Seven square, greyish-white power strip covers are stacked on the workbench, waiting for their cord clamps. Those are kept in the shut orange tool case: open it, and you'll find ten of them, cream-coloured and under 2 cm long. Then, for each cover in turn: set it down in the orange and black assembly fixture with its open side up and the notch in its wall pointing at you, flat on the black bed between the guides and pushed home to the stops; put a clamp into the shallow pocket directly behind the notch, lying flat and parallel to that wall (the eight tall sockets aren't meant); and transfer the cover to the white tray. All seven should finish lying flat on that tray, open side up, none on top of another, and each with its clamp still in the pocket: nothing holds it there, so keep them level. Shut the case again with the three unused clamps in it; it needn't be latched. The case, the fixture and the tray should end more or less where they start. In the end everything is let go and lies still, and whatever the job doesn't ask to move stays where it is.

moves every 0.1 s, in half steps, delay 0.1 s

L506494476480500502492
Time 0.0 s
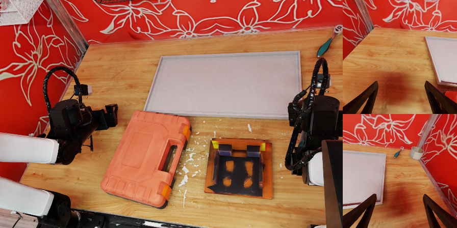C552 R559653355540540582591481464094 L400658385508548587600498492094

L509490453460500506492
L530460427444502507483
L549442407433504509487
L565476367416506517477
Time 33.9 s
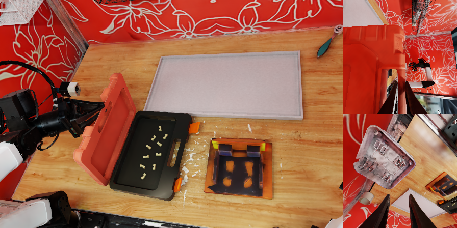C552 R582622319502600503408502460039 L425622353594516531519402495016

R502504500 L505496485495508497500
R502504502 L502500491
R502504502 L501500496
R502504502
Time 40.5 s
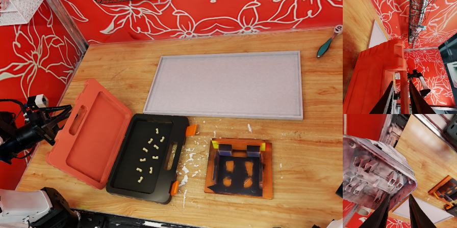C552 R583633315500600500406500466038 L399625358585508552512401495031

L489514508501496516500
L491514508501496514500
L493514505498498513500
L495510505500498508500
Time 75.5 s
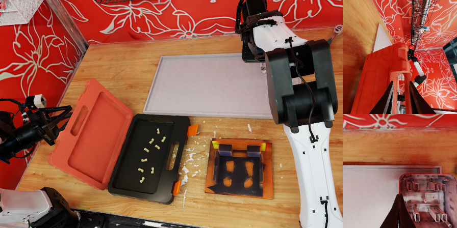C552 R531662412512587547598499478002 L398627359583513554518402495031

R497550496498498502499
R497542495496498503499
R498526498
R498516500
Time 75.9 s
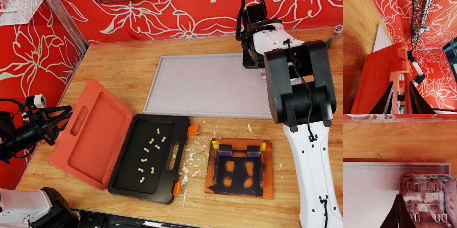C552 R531668411512588546598498478002 L398627359583513554518402495031

R498512500
R498510500
R498510500
R498512500
R498510498
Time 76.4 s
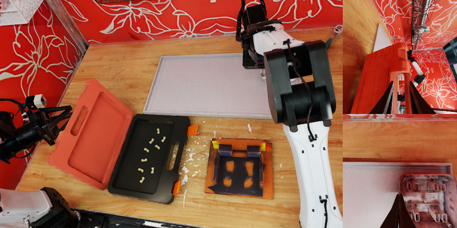C552 R531668411511588546598499479002 L398627359583513554518402495031

R498508498
R498506498
R500506498
R499504496
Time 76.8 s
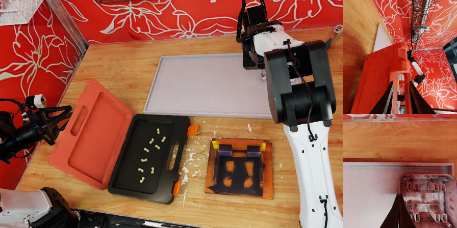C552 R531669411511588547598499479002 L398627359583513554518402495031

R499504496
R499504496498502500515
R499504496498502500515
R501502496498502500519
R502498498498500500509
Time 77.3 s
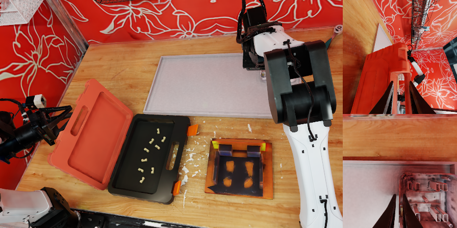C552 R531669411510588546598500479017 L398627359583513554518402495031

R501496496498500500505
R501492494
R496482493496498501500
R496472491
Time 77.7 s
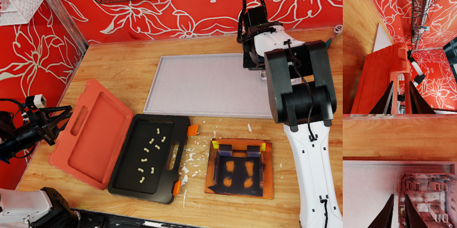C552 R531670411510588546598500479023 L398627359583513554518402495031

R500450480492488500500
R507424474492478500500
R533392438488458500500
R555362406486442503500
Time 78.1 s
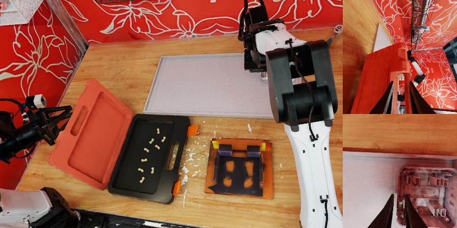C552 R532669407507592539599499485023 L398627359583513554518402495031

R576340379486432503500
R587340364484426501500
R598378348480422494500
R592416337476418491500
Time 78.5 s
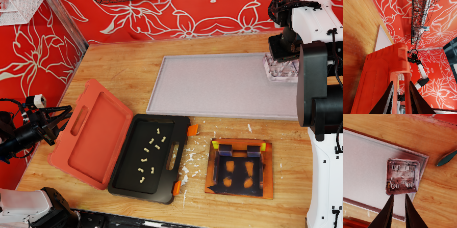C552 R547649392496594534599500511024 L398627359583513554518402495031

R581434331475414489500
R578440326475414489500
R578438326475414489500
R582438327476414491500
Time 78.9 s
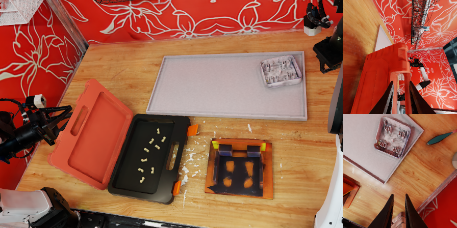C552 R566641370492598520590498543024 L398627359583513554518402495031

R583442333478416490505
R582444337478418490505
R574448359483426487500
R568452379489432484500
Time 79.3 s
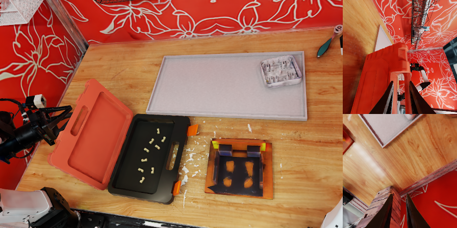C552 R585637347492599508572501570028 L398627359583513554518402495031

R559460388491438484500
R556470389491442484500
R534478404490456490500
R521480422493468493500
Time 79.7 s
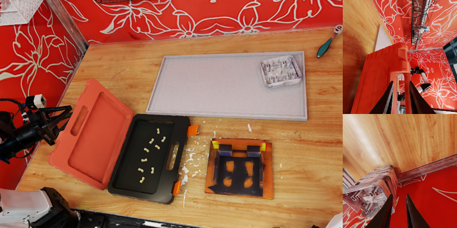C552 R598634331498600502553499585028 L398627359583513554518402495031

R505478454497478495500
R493476475497484496500
R487474486499488496500
R486474489500492498500
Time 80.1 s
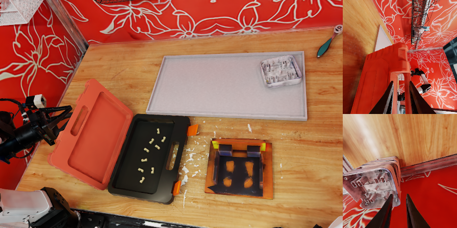C552 R601635324499600500545500589028 L398627359583513554518402495031

R485474487500494498500
R483474487
R486478489
R486486489
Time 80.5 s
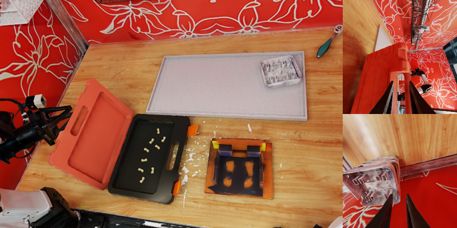C552 R601633324501600501543498590028 L398627359583513554518402495031

R488496492
R493502497
R496502499
hold
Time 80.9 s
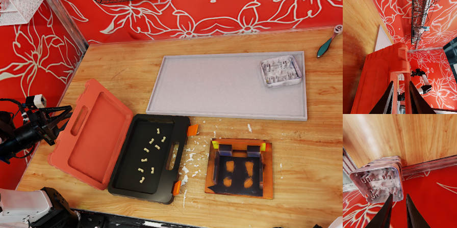C552 R600631322500600500543499590028 L398627359583513554518402495031

hold
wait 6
R502514508502500498500
R503526516
R505532515
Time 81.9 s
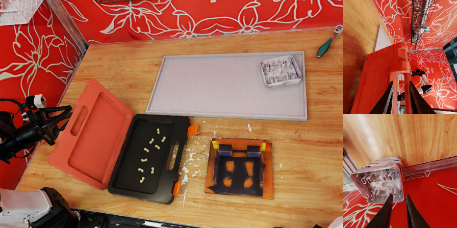C552 R599633323499600500542501591028 L398627359583513554518402495031

R509530513505500495500
R507530507503502495500
R504528501502502498500
R507512505503502495500
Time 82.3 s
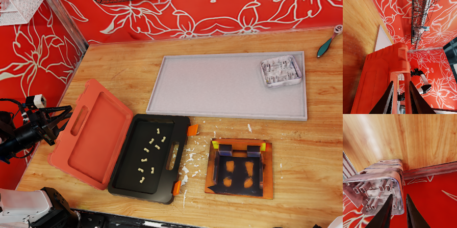C552 R598639323498600498541503591028 L398627359583513554518402495031

R509502506505502495500
R509496506505502493500
R507496505505502495500
R507496503503502495500
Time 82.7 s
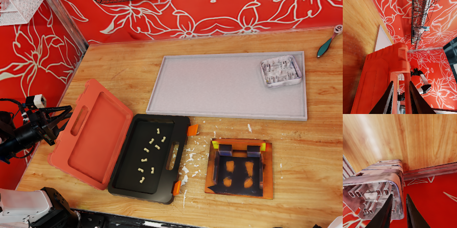C552 R598640323498600498541502591028 L398627359583513554518402495031

R507494503503502495500
R505494503
R504494501
R502498502
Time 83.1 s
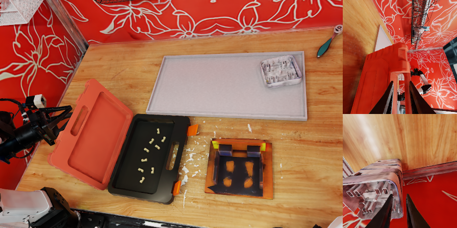C552 R599640323500600499541501591028 L398627359583513554518402495031

hold
hold
hold
hold
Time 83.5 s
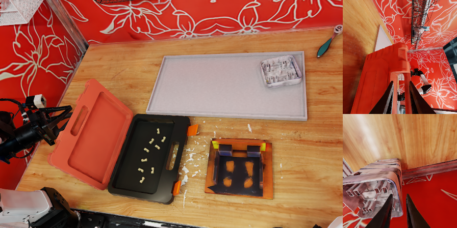C552 R599639324500600500542500591028 L398627359583513554518402495031

R500502500500500500482
R500502500500500500482
R500502500500500500480
R500500500500500500489
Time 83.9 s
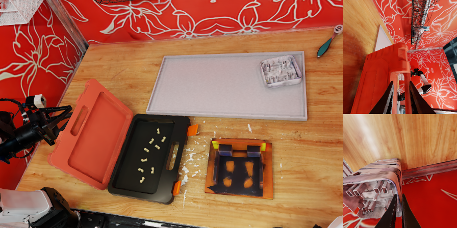C552 R599639324501600500542500591007 L398627359583513554518402495031

R495500497499500504500
R491500494
R491482494
R489464494497502505500
R449458512501500504499
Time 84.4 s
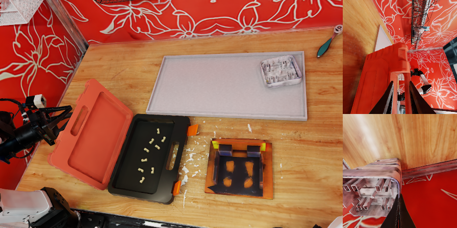C552 R599639323501600500542500591002 L398627359583513554518402495031

R411458532
R362476546503496504499
R338484548503496505499
R330498538503500505499
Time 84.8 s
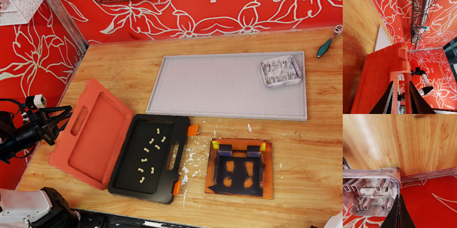C552 R584634330502600501538498593002 L398627359583513554518402495031

R334506535503502505499
R338524516505504505499
R343534500507504505499
R344546482507506507499
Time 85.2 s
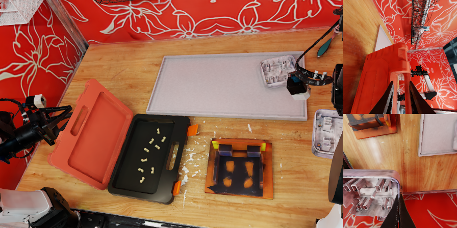C552 R555636333500600500530500595002 L398627359583513554518402495031

R345546480509506506499
R345548480507504507499
R343550480508504509499
R358548481506504509499
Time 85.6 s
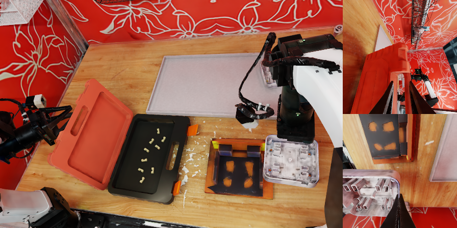C552 R529644326500600500523500597002 L398627359583513554518402495031

R370544483506504509499
R401534493506506509499
R420528499505508507499
R440528506503508505499
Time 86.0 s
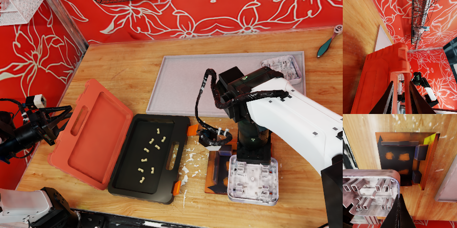C552 R509651321498600502518498598002 L398627359583513554518402495031

R446532505501508504499
R453536501498504502499
R459534498496502503499
R474524501
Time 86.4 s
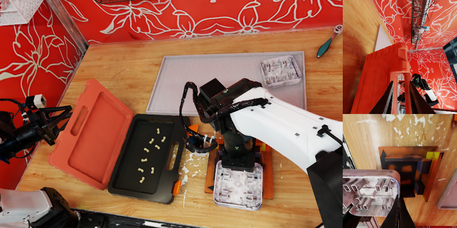C552 R502655320498600503519498598002 L398627359583513554518402495031

R482516503
R489510504
R491510504
R492510502
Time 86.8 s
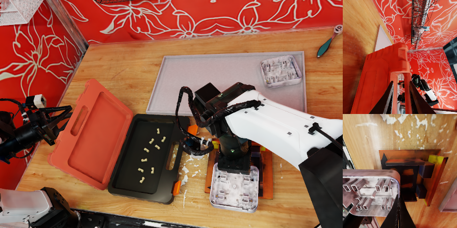C552 R500656320498600502520498598002 L398627359583513554518402495031

R492510502
R492508502
R494504499
R496500499
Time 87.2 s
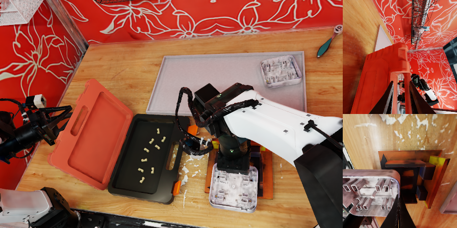C552 R500657321497600501521499598002 L398627359583513554518402495031

hold
hold
hold
hold
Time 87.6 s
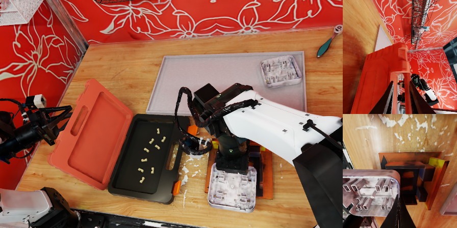C552 R499658321496600501520499598002 L398627359583513554518402495031

R500510500502496500499
R502520498502492502499
R509520494502492500499
R513514495502494498499
R516504499501496496499
R522500500502498491499
